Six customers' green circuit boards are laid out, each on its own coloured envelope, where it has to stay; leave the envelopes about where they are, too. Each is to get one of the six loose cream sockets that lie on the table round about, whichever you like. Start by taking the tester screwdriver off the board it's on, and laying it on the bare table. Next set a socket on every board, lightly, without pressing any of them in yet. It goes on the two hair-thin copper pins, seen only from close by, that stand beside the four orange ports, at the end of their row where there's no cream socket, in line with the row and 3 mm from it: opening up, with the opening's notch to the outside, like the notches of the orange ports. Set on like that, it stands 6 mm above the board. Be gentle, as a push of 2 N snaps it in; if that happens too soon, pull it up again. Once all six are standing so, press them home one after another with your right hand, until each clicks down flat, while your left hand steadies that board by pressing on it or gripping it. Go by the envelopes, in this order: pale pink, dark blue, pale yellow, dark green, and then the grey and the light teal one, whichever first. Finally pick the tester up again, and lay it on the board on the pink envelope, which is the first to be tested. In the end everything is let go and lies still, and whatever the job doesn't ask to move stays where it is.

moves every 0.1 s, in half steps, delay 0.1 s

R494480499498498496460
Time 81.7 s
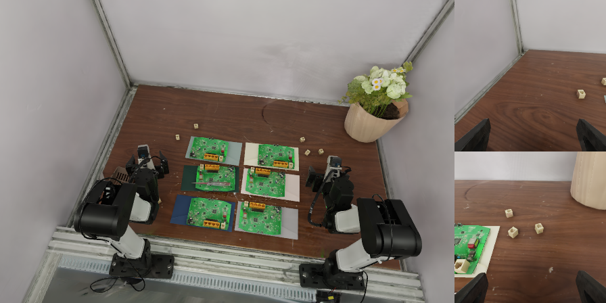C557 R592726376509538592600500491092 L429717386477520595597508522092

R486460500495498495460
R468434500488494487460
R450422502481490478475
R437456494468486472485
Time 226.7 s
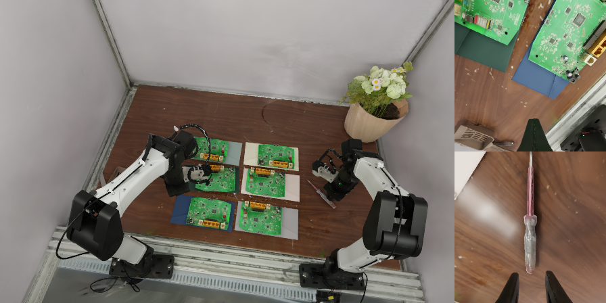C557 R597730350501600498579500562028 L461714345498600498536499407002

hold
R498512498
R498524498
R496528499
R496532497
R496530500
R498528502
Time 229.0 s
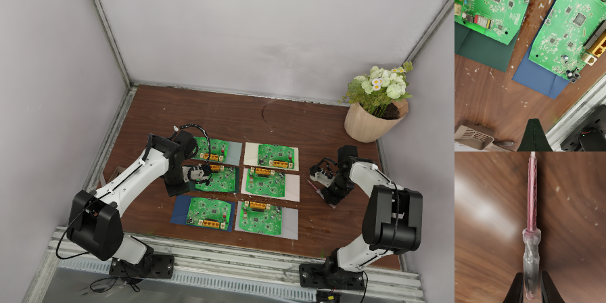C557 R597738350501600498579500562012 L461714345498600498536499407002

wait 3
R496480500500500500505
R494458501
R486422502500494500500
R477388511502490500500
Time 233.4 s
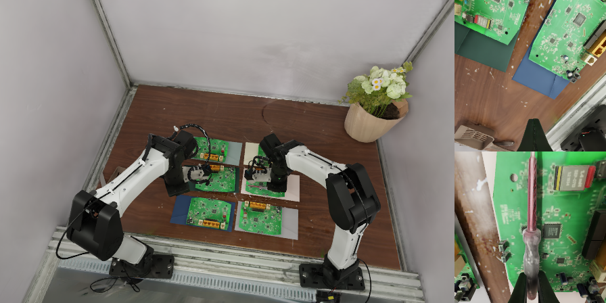C557 R547736361502600499515501599012 L461714345498600498536499407002

hold
hold
hold
R500502500500500500517
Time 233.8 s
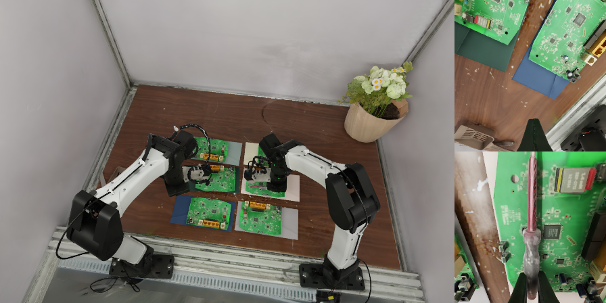C557 R547736361503600499514501599012 L461714345498600498536499407002

R500502498500500500517
R500500500500500500511
R504494500
R504492501
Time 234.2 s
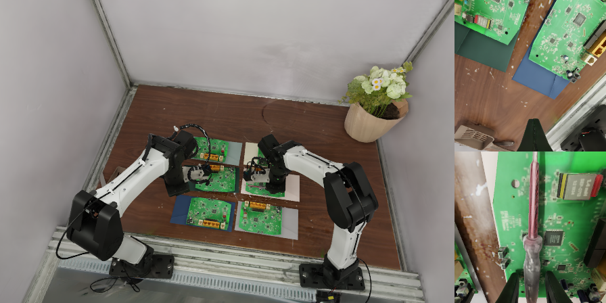C557 R546738361503600498513501599028 L461714345498600498536499407002

R504492500
R504472500
R504452500
R504418498
R502386500
R519374472
R537380439
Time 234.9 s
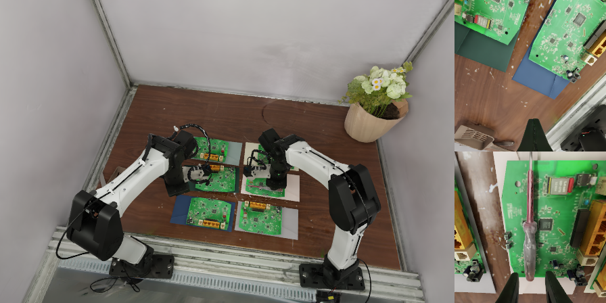C557 R546725362502600501513499599028 L461714345498600498536499407002

R552410413
R552440411494502497500
R546468418492502497500
R536482433492500497500
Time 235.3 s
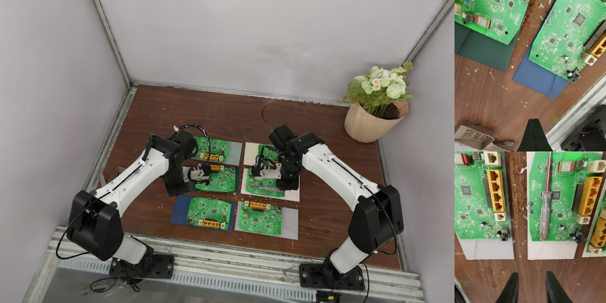C557 R552713350502600501513498599028 L461714345498600498536499407002

R523488457
R518486466
R516488470
R518488468
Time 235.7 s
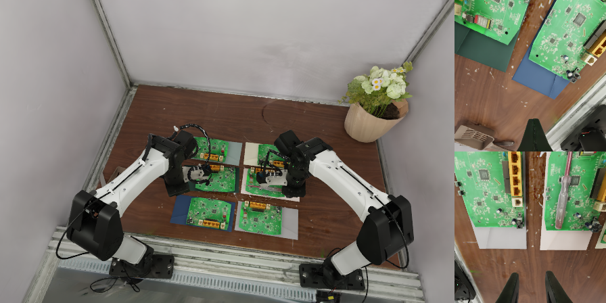C557 R555712345502600500513500599028 L461714345498600498536499407002

R516486470
R515486474
R513488474
R515490474
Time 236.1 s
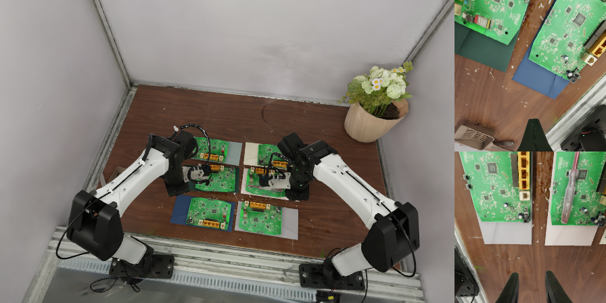C557 R556710343502600500513500599028 L461714345498600498536499407002

R515490474
R511492478
R508494485
R507496489
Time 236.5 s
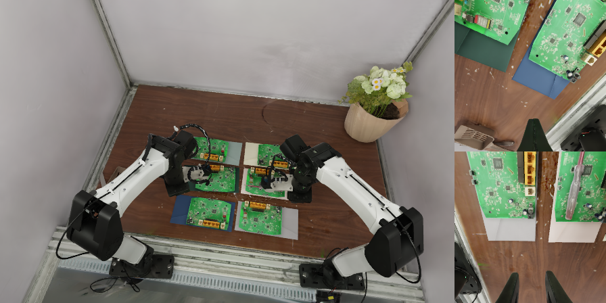C557 R557709341502600500513500599028 L461714345498600498536499407002

R505498489
R505498489
R505498491
R505496491
R503496496
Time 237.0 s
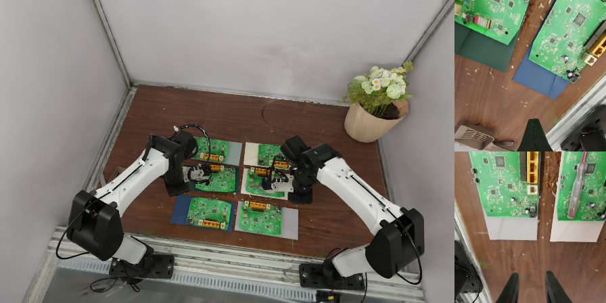C557 R558709340503600499513500599028 L461714345498600498536499407002

R502498498
hold
hold
hold
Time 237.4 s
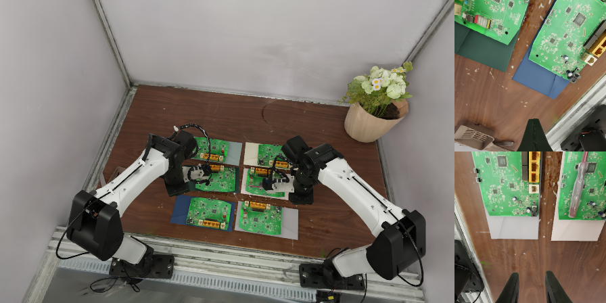C557 R558709339502600499513501599028 L461714345498600498536499407002

hold
hold
hold
hold
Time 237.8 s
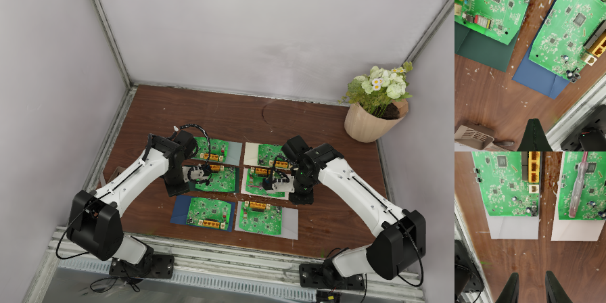C557 R558709339502600499513501599028 L461714345498600498536499407002

hold
hold
hold
hold
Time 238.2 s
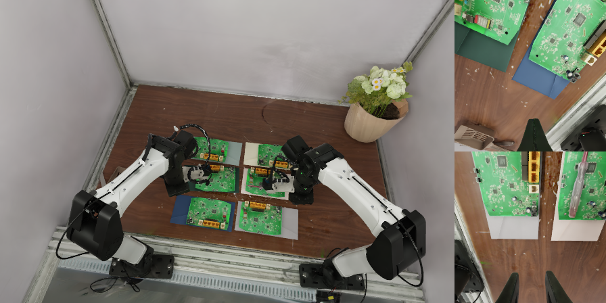C557 R558709339502600499513501599028 L461714345498600498536499407002

hold
hold
hold
hold
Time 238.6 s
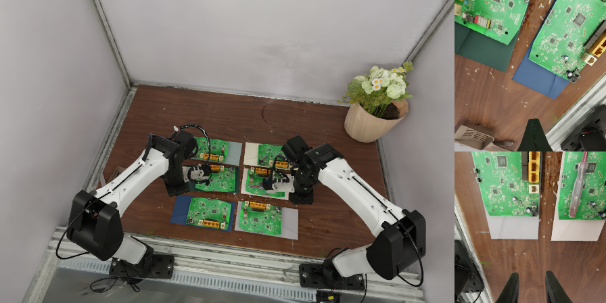C557 R558709339502600499513501599028 L461714345498600498536499407002

done
